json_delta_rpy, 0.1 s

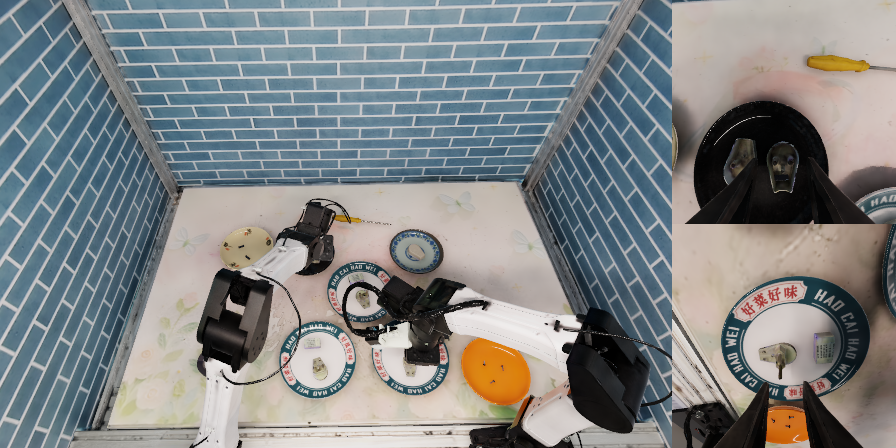R 189 -120 68, -1 -1 -100, 98 -19 0, 33. L 511 83 46, 56 -8 -82, -16 -99 -1, 49. Camera -78 74 899, 61 -5 -79, -10 -99 -1

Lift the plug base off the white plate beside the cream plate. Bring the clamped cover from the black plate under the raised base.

{"right": {"grip": 0.34}, "left": {"position": {"x": 0.1, "y": 0.2, "z": -0.6}}}
